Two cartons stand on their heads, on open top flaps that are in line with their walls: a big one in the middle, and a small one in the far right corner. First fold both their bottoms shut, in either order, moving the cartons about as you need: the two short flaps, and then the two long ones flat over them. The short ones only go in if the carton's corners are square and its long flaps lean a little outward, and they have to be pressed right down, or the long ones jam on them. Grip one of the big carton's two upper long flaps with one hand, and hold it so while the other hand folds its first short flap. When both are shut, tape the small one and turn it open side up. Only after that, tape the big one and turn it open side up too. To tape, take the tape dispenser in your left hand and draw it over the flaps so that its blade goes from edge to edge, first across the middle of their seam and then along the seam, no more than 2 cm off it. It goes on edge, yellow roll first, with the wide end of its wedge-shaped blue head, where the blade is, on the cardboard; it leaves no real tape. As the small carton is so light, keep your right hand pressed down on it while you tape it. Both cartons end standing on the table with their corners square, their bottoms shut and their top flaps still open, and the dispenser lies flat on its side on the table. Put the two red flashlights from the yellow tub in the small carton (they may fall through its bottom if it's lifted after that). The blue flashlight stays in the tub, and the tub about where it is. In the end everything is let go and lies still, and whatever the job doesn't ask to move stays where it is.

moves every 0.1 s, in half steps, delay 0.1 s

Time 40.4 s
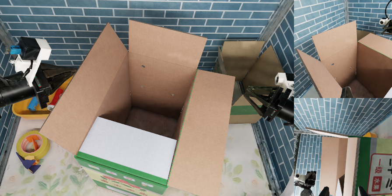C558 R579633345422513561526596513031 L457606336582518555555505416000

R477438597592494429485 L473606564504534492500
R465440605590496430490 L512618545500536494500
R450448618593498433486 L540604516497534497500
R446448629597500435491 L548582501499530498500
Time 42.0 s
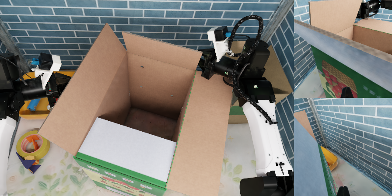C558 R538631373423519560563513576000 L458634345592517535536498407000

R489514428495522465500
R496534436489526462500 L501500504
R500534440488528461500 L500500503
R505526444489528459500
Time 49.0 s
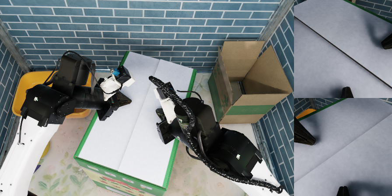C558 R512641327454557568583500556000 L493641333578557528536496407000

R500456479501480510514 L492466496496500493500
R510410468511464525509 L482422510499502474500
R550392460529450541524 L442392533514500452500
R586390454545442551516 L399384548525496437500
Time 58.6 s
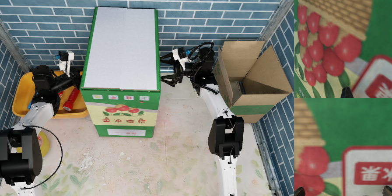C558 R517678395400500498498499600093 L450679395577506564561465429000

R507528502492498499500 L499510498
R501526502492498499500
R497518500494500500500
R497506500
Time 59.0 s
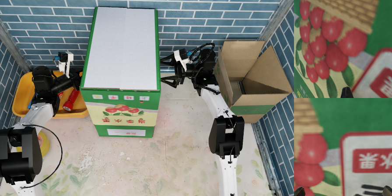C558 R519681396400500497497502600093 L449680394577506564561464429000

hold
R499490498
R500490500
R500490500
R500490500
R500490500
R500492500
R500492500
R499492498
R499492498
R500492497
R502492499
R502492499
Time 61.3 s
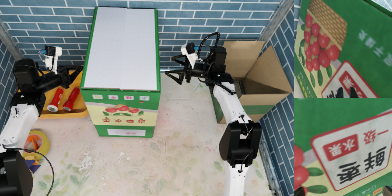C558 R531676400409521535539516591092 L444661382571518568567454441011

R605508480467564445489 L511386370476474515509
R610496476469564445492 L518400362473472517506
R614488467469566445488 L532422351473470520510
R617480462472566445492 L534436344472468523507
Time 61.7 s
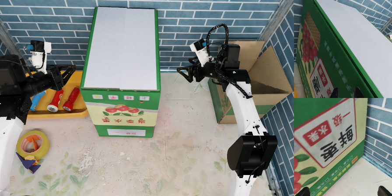C558 R545673397433548556569514571079 L446642364562528573576454454022

R612482453472566445487 L536470337468468527511
R608486446471564446491 L533492337466468528508
R609494440471564446487 L528542341459472532512
R611496433469566448492 L522578346453472534508
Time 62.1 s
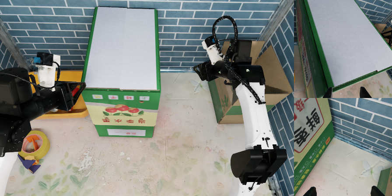C558 R561666391468567567589498545063 L458635340552544573584458465035

R607504434469564448490 L513600356450474534510
R603502440472562448493 L508612363449476535506
R592504457480552457495 L501606374453476534506
R580516474483544464500 L502594378459478532500
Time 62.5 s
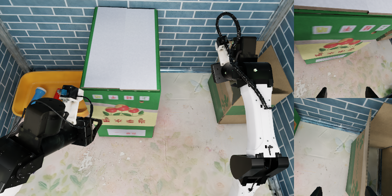C558 R575661382504576565596479518051 L469649317542568560591465476047

R556544498485528479500 L501574392469480528500
R537556516487516487500 L500558403476482525500
R522556520488508495500 L495538429487488519500
R512550521490504498500 L493528448493492516500
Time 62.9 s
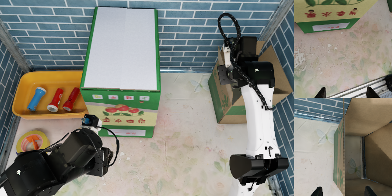C558 R583662379521578560595470507050 L476662297532583545595474480049

R511540522493504498500 L484516474497492513500
R508538519493502498500 L479506491502490509500
R505532519 L476500499504492507500
R505532519 L476498499502494506500
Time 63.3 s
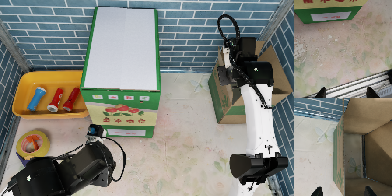C558 R583663380521578559595470506050 L477664295528585544596477483049

R505532519 L477496498502496506500
R505532519 L480496498504496505500
R506528516 L483496499504496505500
R506512510 L487494500
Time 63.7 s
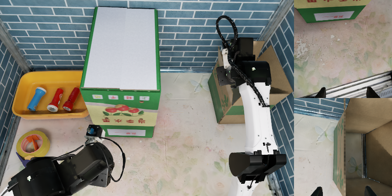C558 R584667381522580556595469507050 L475665295526586544597479484049

R504498505 L490494498
R501492502 L496494498
R498492501 L499494498
R498494501 L502496499
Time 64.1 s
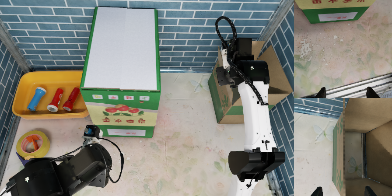C558 R584668382522580556595469506050 L474664294524586545597481485049

hold
hold
R499504498
hold
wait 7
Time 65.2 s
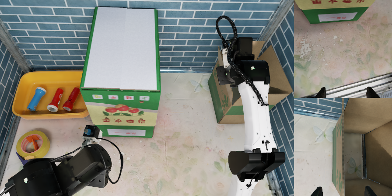C558 R584667382522579557595469506050 L474664294525586546597480485049

hold
hold
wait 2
R502500514506500500500
R503506529510498499500
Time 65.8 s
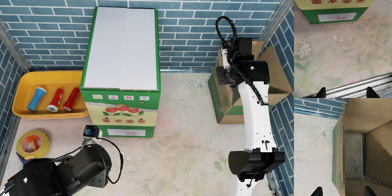C558 R584668382522580556595469506050 L474664294525585546597480485049

R509532545507498499495
R515550552506498500495
R517548548504498502484
R513556541498498501486
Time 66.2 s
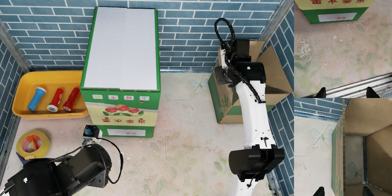C558 R586673387523578558595468506043 L474664294525585546597480485049

R507544528498498501481
R501528517498498501488
R499512508498498501481
R501502507500500500487
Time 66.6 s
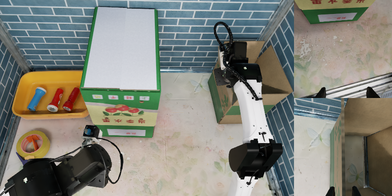C558 R587679390524579557595468505018 L474664294525585546597480485049

R501502504500500500486
R500500506501498502493
R498500504
R498500504
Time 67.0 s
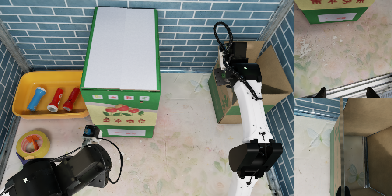C558 R587679390524579557595468505002 L474664294525585546597480485049

R500500506
R501500504
R501500504
R501500504
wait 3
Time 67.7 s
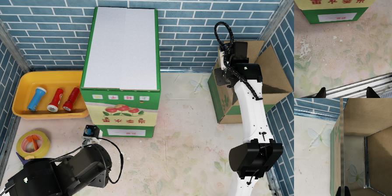C558 R588679390523579557595468506002 L474664294525585546597480485049

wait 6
R498492504501500504499
R498486507502498512499
R490474485506490513499
R484466456507484512499
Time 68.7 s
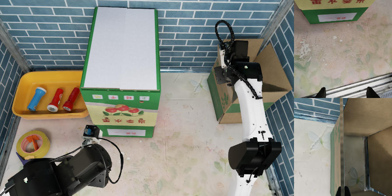C558 R588678393520578559595471507002 L474664294525585546597480485049

R459470414504476507499
R438476385501470504499
R429480372500470503499
R426482371500472503499
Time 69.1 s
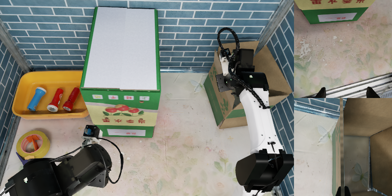C558 R584678381512579560595473516002 L474664294525585546597480485049

R424482378501474502499
R425480383501478502499
R428484383502482499499
R432486382502486499499
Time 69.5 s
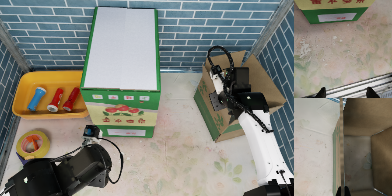C558 R573678363504580560592474529002 L474664294525585546597480485049

R437494375497488497499
R443498373495490497499
R448500369493488498499
R454504367493488498499
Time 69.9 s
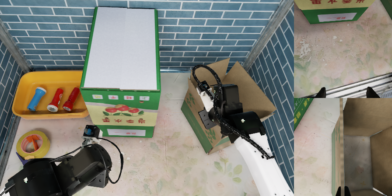C558 R560678347497580560588473540002 L474664294525585546597480485049

R464506363493484498499
R471508360492480496499
R481510356491476495499
R487514354491472495499
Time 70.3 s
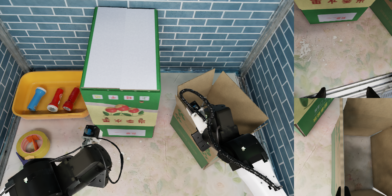C558 R551677328489580559581473552002 L474664294525585546597480485049

R497516354491468495499
R502520352489466496499
R511518360491468495499
R513518366492470494499
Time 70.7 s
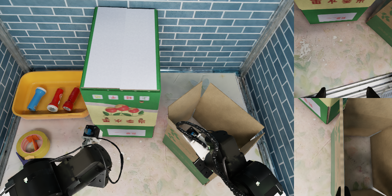C558 R548677309478580556571473565002 L474664294525585546597480485049

R515518381495474494499
R514516392496478495499
R500512406499478498499
R485504416501476502499
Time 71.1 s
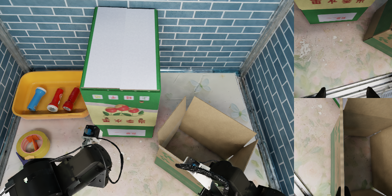C558 R545676290465579551554473579002 L474664294525585546597480485049

R447498424501472504499
R417488432502470509499
R397482443503472510499
R386470454503476516499
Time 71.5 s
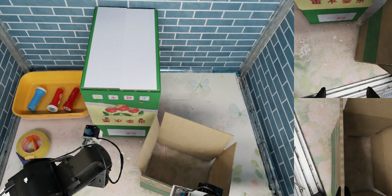C558 R533677275454580539531474591002 L474664294525585546597480485049

R391474463503478516499
R401484466499478511499
R431498474500484506499
R459506482500488503499
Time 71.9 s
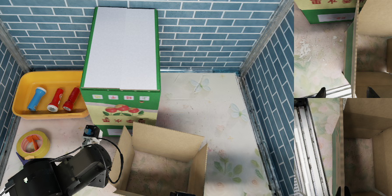C558 R515678270450580532519474595002 L474664294525585546597480485049

R490506488500492500499
R504508492
R506508492
R506508492
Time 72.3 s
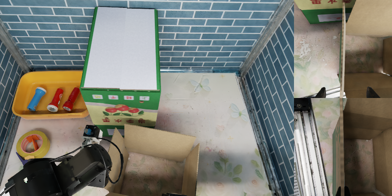C558 R512678269449580531517474595002 L474664294525585546597480485049

R506508492
R506508492
R508508494
R508508494
R508508494
R508508494
R507508496
R506508498
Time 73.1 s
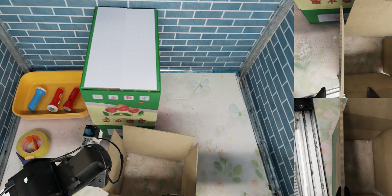C558 R512679268447579531515473595002 L474664294525585546597480485049

R507508499
R507508499
R507504499497502497514 L515482511512520490500
R507502499497502497506 L531464521525540479500
R507492502497504497513 L521462537542558478484
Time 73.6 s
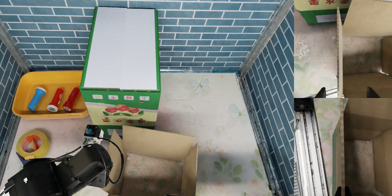C558 R511679267447580529514474596010 L476663295531583546595477478049

R508480506500506497508 L503466550556568482484
R525476508502508493518 L497480555568570488472
R542470509504512489511 L505486556575574490480
R562446503505510491508 L517514554573572494481
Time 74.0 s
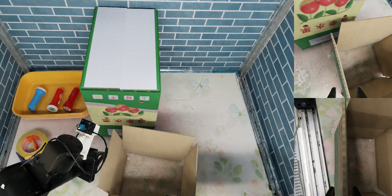C558 R513678267449581529514475596027 L471662303549568555584479451015

R577424498508510494500 L524534553573570497491
R579410504504506502500 L527552542561564498491
R581408513501504507500 L525558533554558499500
R577436548496510511494 L522540523541544497500
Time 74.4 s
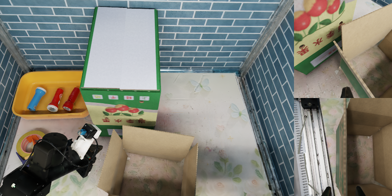C558 R519668264447580528514476596029 L470675310561558554571491430000

R569462570492512515494 L517530517531534497500
R574482597494522515486 L513508510525522495500
R572488601497522518489 L508502506515514496500
R574490605502526522488 L505500503510508497500
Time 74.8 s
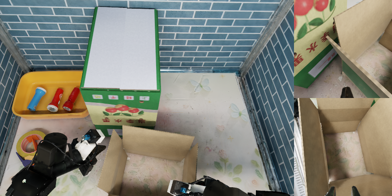C558 R532662279446576535535482592017 L472682312568552552561500421000

R574492605506528523493 L504498502506506498500
R574520589509528526490 L503508500502504499500
R571540576512528529495 L500516497498502501500
R546570545507518528500 L500520497495502504500
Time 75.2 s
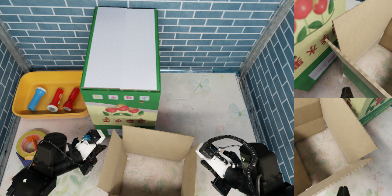C558 R549666298452571551565489575000 L472681313569551552560501420000

R520578527505510527500 L499526496493500504500
R498566507504500520500 L499524496493500504500
R496546498503500516500 L496518495
R494512500508498509500 L496516495
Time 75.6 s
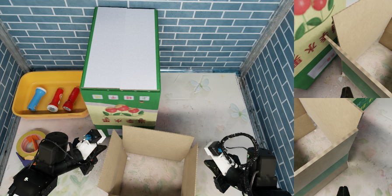C558 R555683302450568554574500568000 L472683313568553551560500420000

R497494503507498505500 L497514497
R497486503507498502500 L497514497
R498486501 L497512497
R500488500 L497512497
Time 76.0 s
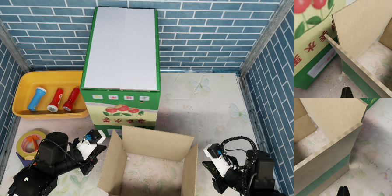C558 R554685302448566555573501568000 L472683313568553550560499420000

R502490499 L497508497
R500490497 L499504498
R500490497
R502490499
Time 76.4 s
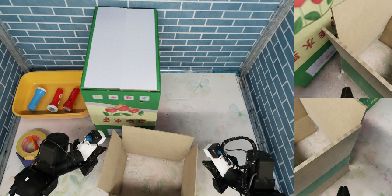C558 R554684302448565555573501568000 L472685312568554550560499420000

R502492499
R502494499
hold
hold
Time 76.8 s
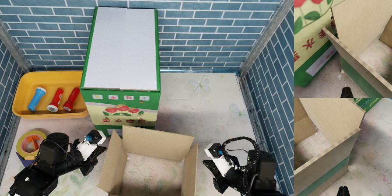C558 R554683302448565556573500569000 L472685312568554550560499420000

hold
hold
hold
hold
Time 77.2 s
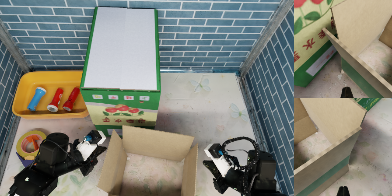C558 R554683302448565555573500569000 L472685312568554550560499420000

R501500510500508497500 L505494506504498499500
R501502520502518496500 L512490511506494498500
R479506525500514494500 L536472509509498498500
R460510531498510494500 L556456508509502498500
R447506534498502494500 L567464502503508503500
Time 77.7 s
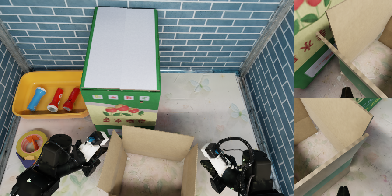C558 R549683302448566554571499570000 L476684311568555549558500419000

R444502536498500494500 L567474502496510508500
R444488542502500496500 L565476506495512509500
R442470543507500499500 L565476509494510508500
R442472546508498501500 L564482511496512508500
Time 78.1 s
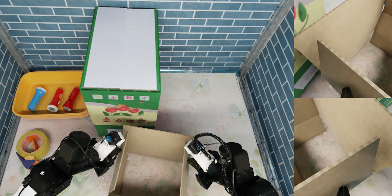C558 R539684305447571546565500576000 L487681311569559542551501414000

R442482543507496499500 L566492510499516508500
R452524530503494495500 L562514505499518508500
R460558518499490490500 L558528504501520510500
R471574506497490490500 L546548496498520510500
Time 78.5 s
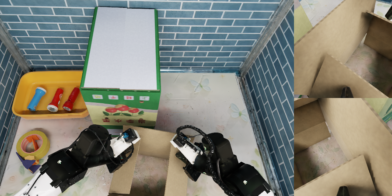C558 R531685308446573542560499580000 L496683311569563535545501411000

R478578495494490490500 L538560489496522511500
R488562489494490490500 L523550486494516508500
R496548483492492491500 L510546478489514509500
R500496479492486494500 L498492478492504506500
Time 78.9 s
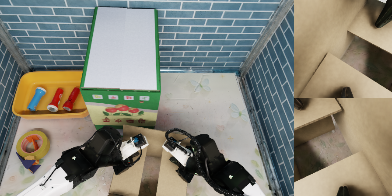C558 R528695307447578535556501583000 L499692309567569528538500408000

R502456472492480496500 L491444476494496505500
R503404487494466502500 L486410449495492504500
R502368506501456510500 L482386426500486500500
R508370538507448512500 L474386394500484497500
